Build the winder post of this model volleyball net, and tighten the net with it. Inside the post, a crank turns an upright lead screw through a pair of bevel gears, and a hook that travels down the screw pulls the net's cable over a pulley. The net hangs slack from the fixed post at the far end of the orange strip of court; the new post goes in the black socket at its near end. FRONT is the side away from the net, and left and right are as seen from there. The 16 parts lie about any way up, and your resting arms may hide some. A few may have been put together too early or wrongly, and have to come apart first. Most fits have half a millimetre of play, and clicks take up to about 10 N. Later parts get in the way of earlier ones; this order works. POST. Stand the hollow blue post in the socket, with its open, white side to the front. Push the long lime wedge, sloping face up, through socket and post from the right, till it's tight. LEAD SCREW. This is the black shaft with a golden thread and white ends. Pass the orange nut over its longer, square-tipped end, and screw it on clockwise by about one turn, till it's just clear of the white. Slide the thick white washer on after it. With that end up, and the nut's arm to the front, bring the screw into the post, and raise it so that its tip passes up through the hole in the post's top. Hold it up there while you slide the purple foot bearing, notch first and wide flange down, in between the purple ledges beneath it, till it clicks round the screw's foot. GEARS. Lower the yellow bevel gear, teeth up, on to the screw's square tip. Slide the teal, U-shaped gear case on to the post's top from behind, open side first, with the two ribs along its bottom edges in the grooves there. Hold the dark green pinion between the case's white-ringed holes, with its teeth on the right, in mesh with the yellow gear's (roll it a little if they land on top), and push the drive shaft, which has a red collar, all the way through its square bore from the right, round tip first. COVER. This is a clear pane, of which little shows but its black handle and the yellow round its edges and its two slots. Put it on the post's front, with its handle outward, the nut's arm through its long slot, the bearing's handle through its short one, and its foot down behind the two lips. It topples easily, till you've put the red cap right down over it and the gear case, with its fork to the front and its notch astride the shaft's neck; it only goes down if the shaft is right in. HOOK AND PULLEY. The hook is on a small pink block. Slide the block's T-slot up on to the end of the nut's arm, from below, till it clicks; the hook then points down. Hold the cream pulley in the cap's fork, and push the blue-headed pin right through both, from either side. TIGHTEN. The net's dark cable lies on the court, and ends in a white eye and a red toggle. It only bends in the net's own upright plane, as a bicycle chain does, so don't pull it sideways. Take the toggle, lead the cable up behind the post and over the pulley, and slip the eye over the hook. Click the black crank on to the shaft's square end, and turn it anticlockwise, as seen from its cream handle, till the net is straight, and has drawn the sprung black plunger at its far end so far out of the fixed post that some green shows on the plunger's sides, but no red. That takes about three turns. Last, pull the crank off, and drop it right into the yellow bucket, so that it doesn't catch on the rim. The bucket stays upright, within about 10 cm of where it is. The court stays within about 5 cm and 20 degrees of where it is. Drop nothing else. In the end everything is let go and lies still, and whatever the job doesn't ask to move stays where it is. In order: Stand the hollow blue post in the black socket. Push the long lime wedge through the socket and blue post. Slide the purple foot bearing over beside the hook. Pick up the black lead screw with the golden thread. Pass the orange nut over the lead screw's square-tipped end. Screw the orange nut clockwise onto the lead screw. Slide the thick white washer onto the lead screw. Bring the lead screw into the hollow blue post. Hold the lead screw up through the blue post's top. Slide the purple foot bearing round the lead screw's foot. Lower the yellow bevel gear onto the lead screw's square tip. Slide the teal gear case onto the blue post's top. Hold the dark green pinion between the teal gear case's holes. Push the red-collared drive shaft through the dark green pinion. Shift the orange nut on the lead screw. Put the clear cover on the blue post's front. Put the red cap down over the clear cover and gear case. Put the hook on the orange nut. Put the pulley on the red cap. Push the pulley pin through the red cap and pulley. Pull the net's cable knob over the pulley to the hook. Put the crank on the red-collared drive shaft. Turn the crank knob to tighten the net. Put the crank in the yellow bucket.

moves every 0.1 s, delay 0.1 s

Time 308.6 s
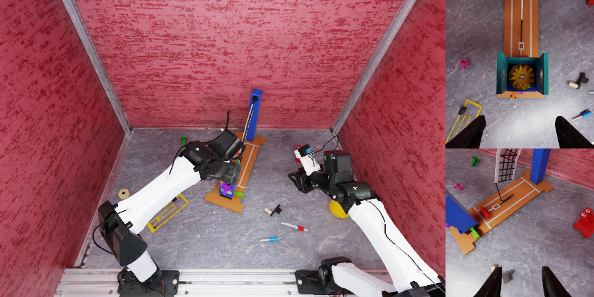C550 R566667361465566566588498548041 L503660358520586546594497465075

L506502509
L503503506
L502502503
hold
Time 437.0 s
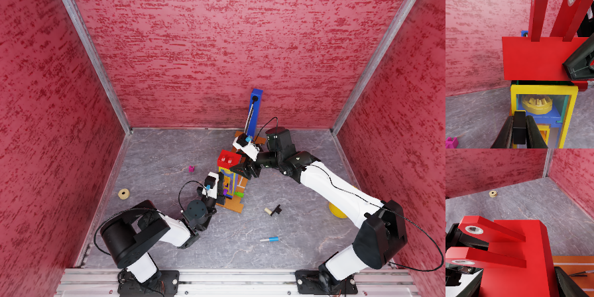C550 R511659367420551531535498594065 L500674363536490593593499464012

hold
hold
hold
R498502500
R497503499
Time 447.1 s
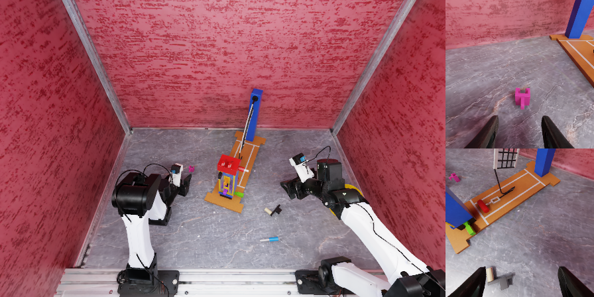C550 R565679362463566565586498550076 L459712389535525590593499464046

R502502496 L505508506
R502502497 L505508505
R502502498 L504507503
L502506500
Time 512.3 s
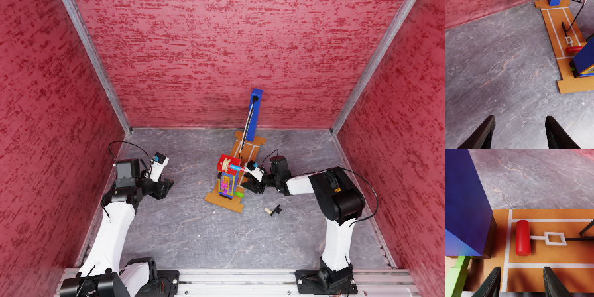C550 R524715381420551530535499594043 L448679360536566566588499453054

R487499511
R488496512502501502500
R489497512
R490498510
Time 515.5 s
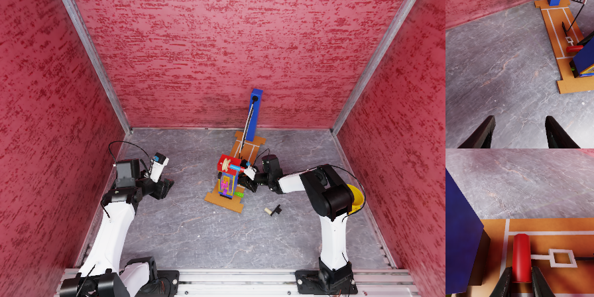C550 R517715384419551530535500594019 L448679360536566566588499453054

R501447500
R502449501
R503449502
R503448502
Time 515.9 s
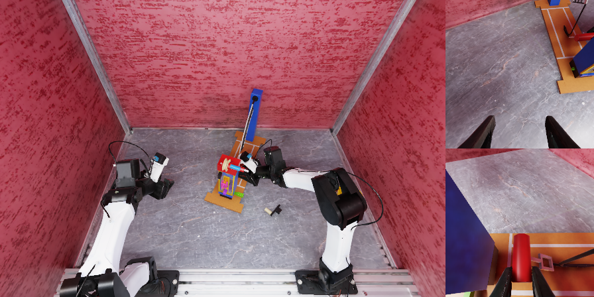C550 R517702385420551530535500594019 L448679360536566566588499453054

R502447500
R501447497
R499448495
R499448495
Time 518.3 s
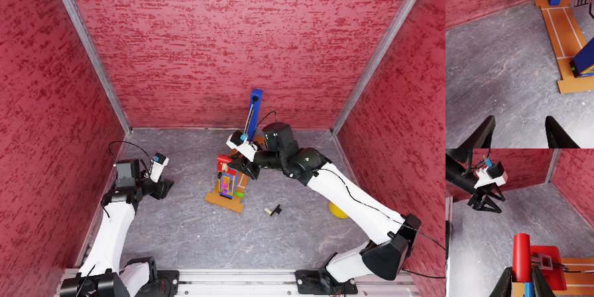C550 R506643354422554532535494594019 L448679360536566566588498453054

R487507468501501503490
R488511470505501502490
R488515472509501501490
R492514482517502498490
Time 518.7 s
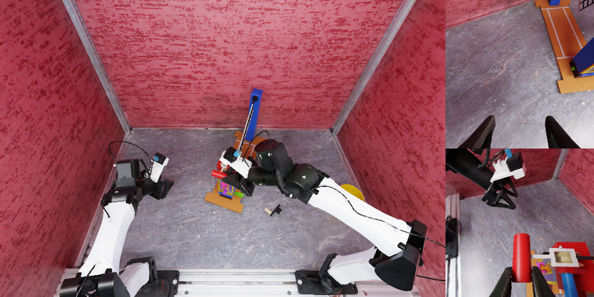C550 R501650341423555533535493594019 L448679360536566566588498453054

R495512491523502496490
R498509498528501495490
R499509502531501495490
R499511502532501494490
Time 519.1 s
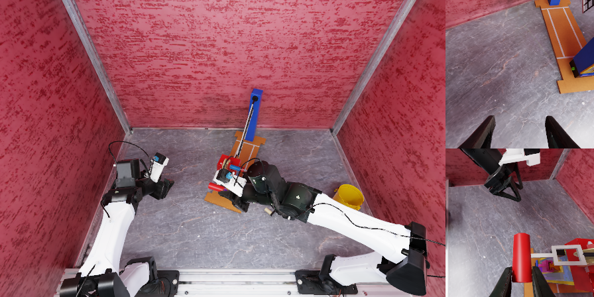C550 R499657337427554541534476591019 L448679360536566566588498453054

R499512501532500494490
R498512500533500494490
R498512499533500494490
R499511500533499494490
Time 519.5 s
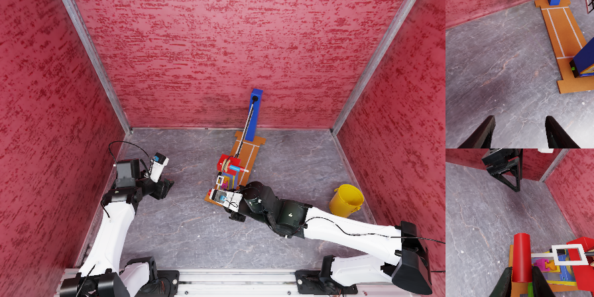C550 R499667335432547557529447580019 L448679360536566566588498453054

R500512503532499493490
R501515507532499492490
R502517509532500492490
R504518512532500492490
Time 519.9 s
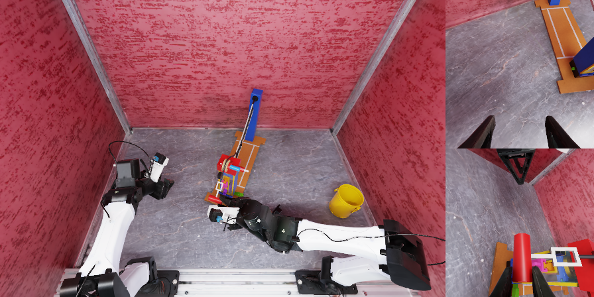C550 R499675336436536568523425562019 L448679360536566566588498453054

R505517515532500492490
R506516517532499491490
R506514518531499492490
R504504513524498494490
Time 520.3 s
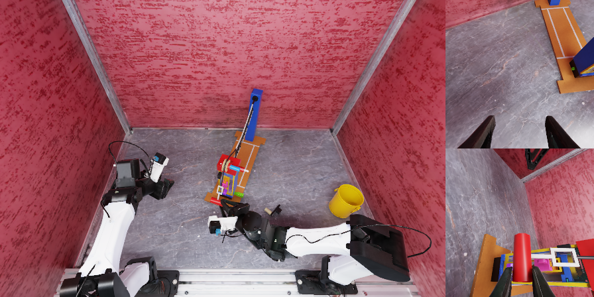C550 R500685339438525575516411543019 L448679360536566566588498453054

R503501512522498495490
R503498510520497496490
R503502510518498496490
R502501508515497497490
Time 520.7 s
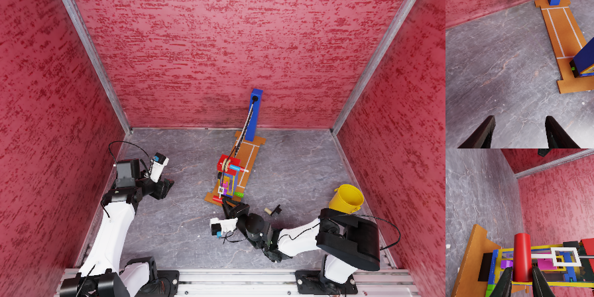C550 R502690344440516579510404527019 L448679360536566566588498453054

R500495504512497498490
R499495501509496499490
R498497500506496500490
R499500500505496501490
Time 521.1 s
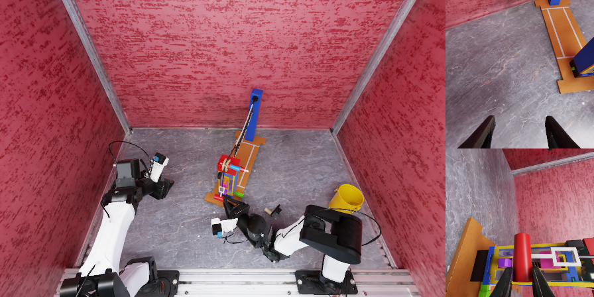C550 R503692346441511580507402518019 L448679360536566566588498453054

R498502500504496501490
R498502499503496501490
R497501499503496501490
R497499498503496501490
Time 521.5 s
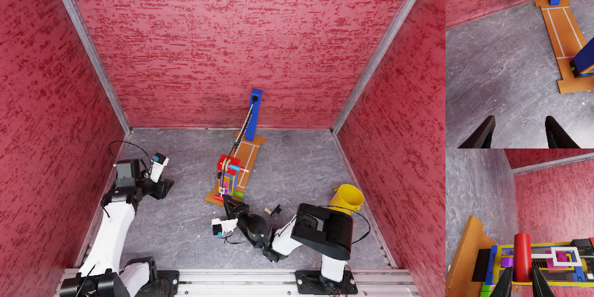C550 R503695347442510581506401516019 L448679360536566566588498453054

R497497498502496501490
R497495497502496501490
R497495497502496501490
R497495497502496501490
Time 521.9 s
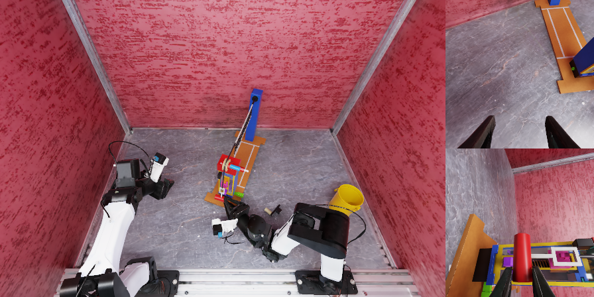C550 R503695348442509581506401515019 L448679360536566566588498453054

R497495497501496501490
R497496497501496502490
R497496496501496502490
R497496496501496502490
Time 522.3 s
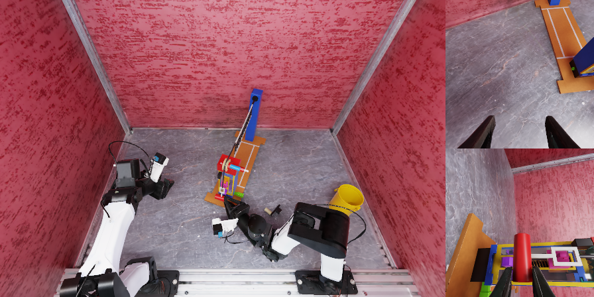C550 R504695348441509581505401514019 L448679360536566566588498453054

R497497496500497502490
R497497497
R498498498
R498498498
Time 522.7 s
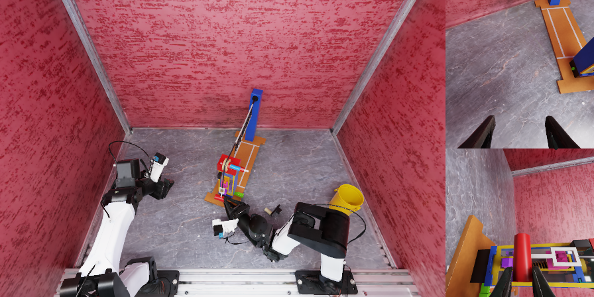C550 R503695347440508579505401514019 L448679360536566566588498453054

R498498498
R498498499
R498498499
R498498499
R498498499
R498498499
R498498499
R499498500
R499498500
R499498503
R498498506
R498498506
R498498506
R498498505
R498498504
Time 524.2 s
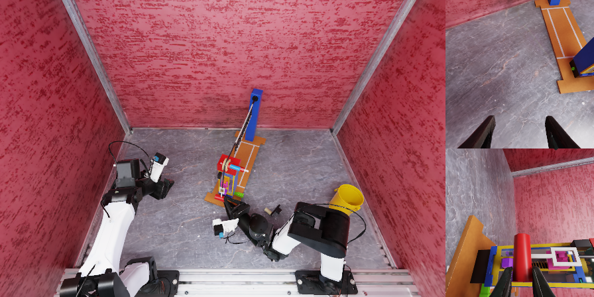C550 R503695348439508579506401515019 L448679360536566566588498453054

R498498504
R498498504
R498498504
R498498504
R498498504
R498498504
R498498504
R497498504
R498498504
R498498504
R498498506
R498497508
R498497510
R497497511
R497497509
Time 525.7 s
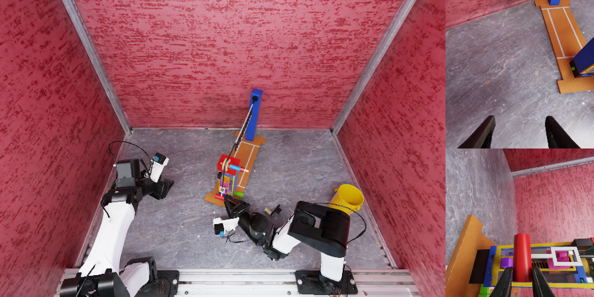C550 R504695349439508579506401515019 L448679360536566566588498453054

R496497507
R496497506
R496497506
R496497506
R496497506
R496497506
R496497506
R496497506
R496497506
R496497506
R496497506
R496497506
R497497509
R498497513
R497497512
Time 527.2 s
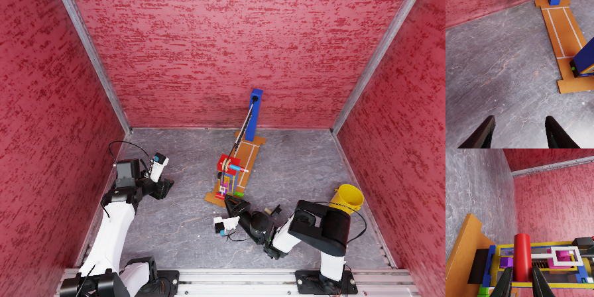C550 R504695350439508579506401515019 L448679360536566566588498453054

R497497512
R497497513
R497497512
R497496513
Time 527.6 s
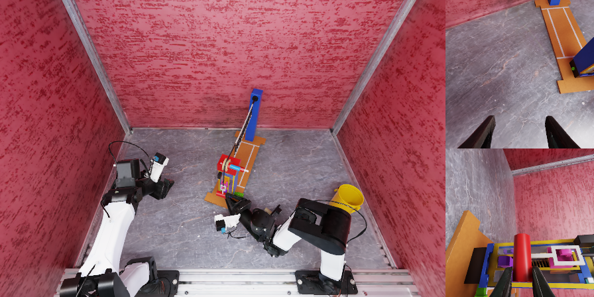C550 R505695352439509579506401516019 L448679360536566566588498453054

R497496514
R496496513
R495496511
R495496508
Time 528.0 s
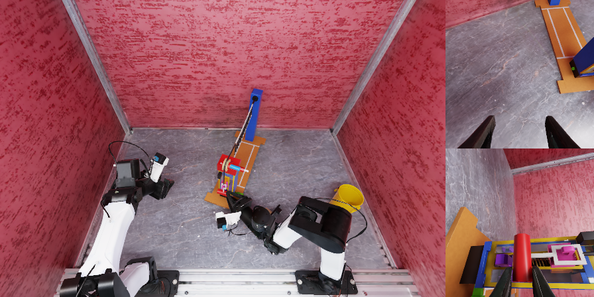C550 R506695354439509579506401516019 L448679360536566566588498453054

R494496507
R494496507
R494496507
R494496507
R494496507
R494496507
R494496507
R494496507
R494496507
R494496507
R494496507
R496493506
R498491505
R499488504
R501486503
R501486503
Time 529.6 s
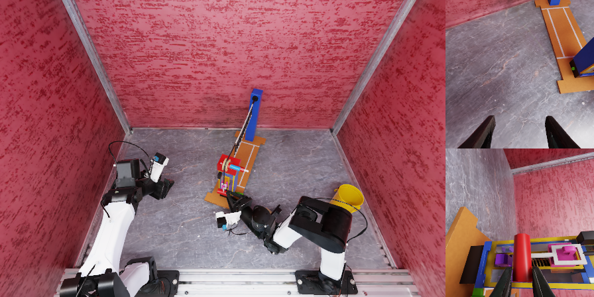C550 R506695354439509579506402516019 L448679360536566566588498453054

R501488503
R501491503
R501492504
R501492504
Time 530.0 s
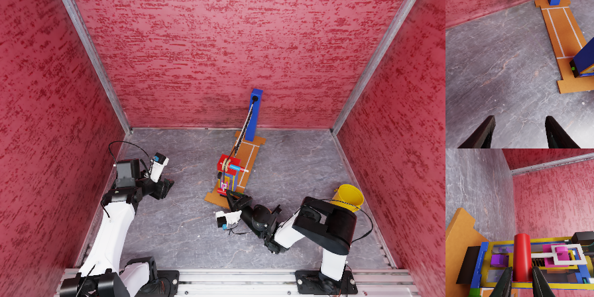C550 R506693354438509578506402516019 L448679360536566566588498453054

R501492504
R501492504
R501492504
R501492504
R501492504
R501492504
R501492504
R501492504
R500495502502500500514
R499497500501500500512
R499497500501500500510
R506501505501505498500
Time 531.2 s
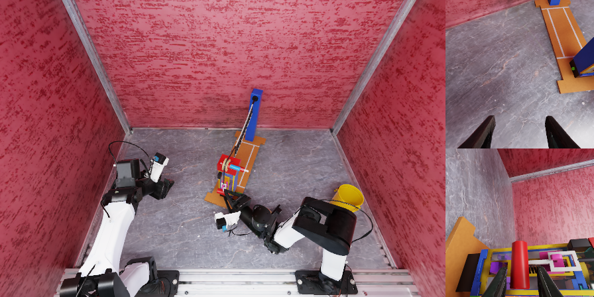C550 R502691351432506573509402517030 L448679360536566566588498453054

R512504510500508496500
R514505513500509495500
R520505507500510495500
R524505502501510495500
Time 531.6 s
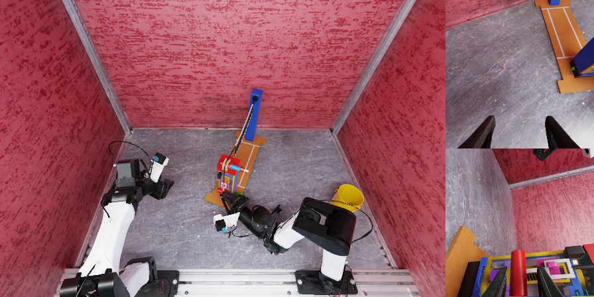C550 R501691350431506572510402517030 L448679360536566566588498453054

R525506501500510494500
R525507500500510494500
R524505502501510495500
R524507501500510495500
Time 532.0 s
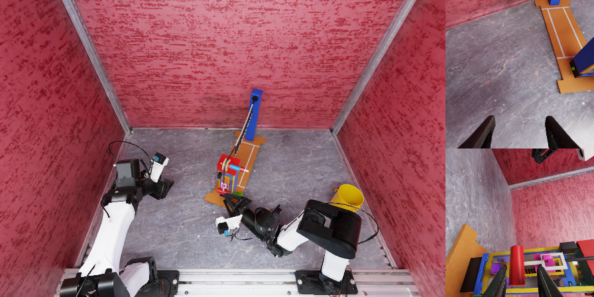C550 R504690347430506572510402517030 L448679360536566566588498453054

R524507502500510495500
R523505503501510495500
R523504503501511496500
R523505503501511496500
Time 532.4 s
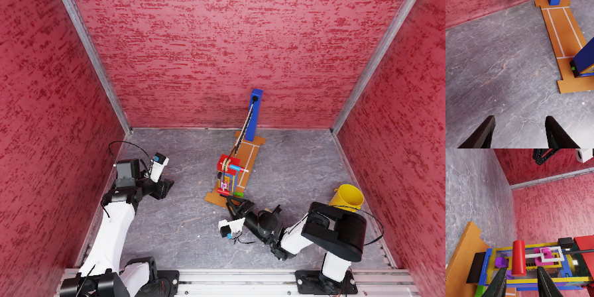C550 R506690345430506572509402517030 L448679360536566566588498453054

R521506505501510496500
R519505508501510496500
R518504510501510496500
R518505510501510496500
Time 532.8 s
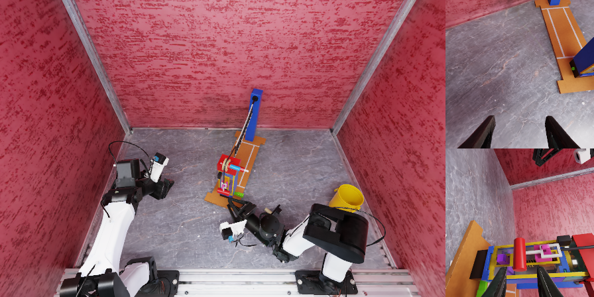C550 R507690343430506571509402517030 L448679360536566566588498453054

R518505510501510495500
R518506510501510495500
R515505510501510496500
R511506508500508496500
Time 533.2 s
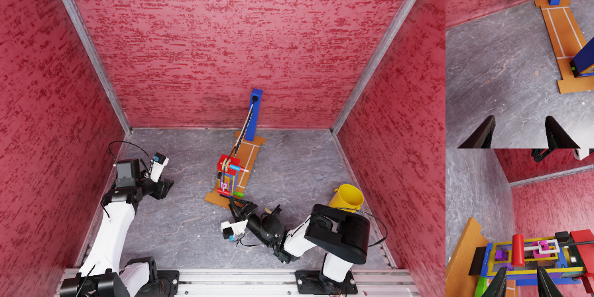C550 R509690344433506574509402516030 L448679360536566566588498453054

R508506506500506496500
R505506504500503496500
R502504501
R500502500
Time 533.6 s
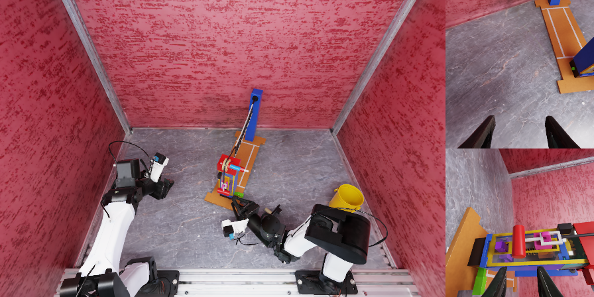C550 R511691345437508577507401515030 L448679360536566566588498453054

hold
hold
hold
hold
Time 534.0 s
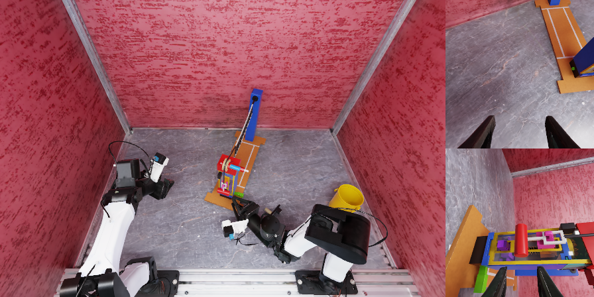C550 R511692345437509578506401515030 L448679360536566566588498453054

R512497503495504505500
R524496507491508509500
R534495510487512513500 L514502494499502500494
R537497512484514515500 L527504488499503501494
R527502508486510512500 L526505488
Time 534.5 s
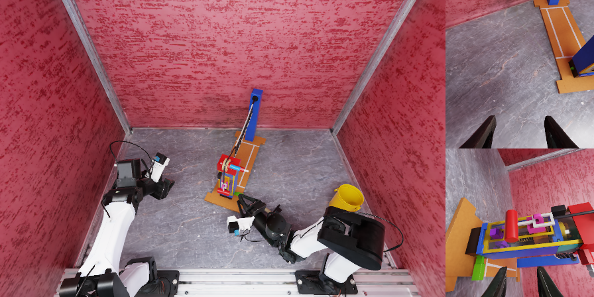C550 R519688348444508582517404522030 L452679359538566564587498450049

R524505507486509510500 L525506486498500501500
R523508507486509509500 L526507487497498501500
R526507507486509509500 L532509485497498502500
R527505507486510510500 L534509483497498502500
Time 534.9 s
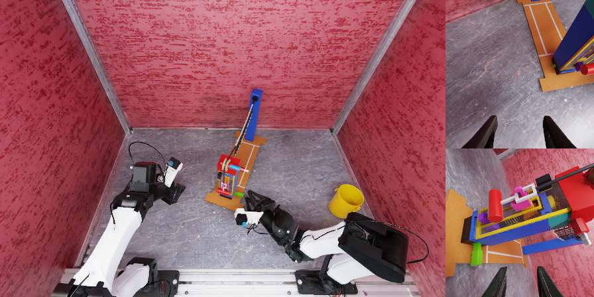C550 R526687350449511585528408529030 L462680355541568561584499446049

R527507507485510510500 L531509485497496502500
R526508506485510510500 L529508487498495501500
R527510506484510510500 L529508488498495501500
R527511505484509509500 L530508489498495501500
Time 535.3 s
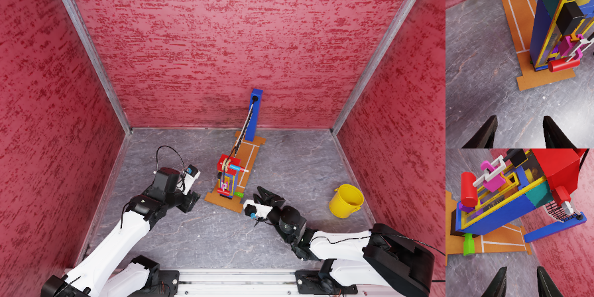C550 R534684352457514589541415534030 L476683348542572556581498441049

R527511505484509509500 L531508490498495502500
R525511504484508509500 L532508491498495502500
R523510504484507510500 L534505493499495501500
R521508504484507510500 L535499496500495500500
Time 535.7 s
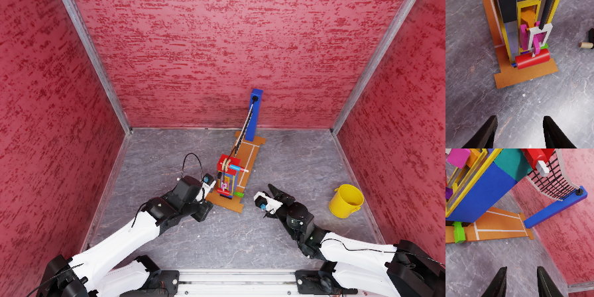C550 R544684354465521591553424538030 L488688341541576550579498438049

R520505505485507511500 L538496499502495499500
R519501505485507512500 L540496500502496498500
R519499506486507512500 L541498500502496498500
R519498505486507512500 L542499502501496499500
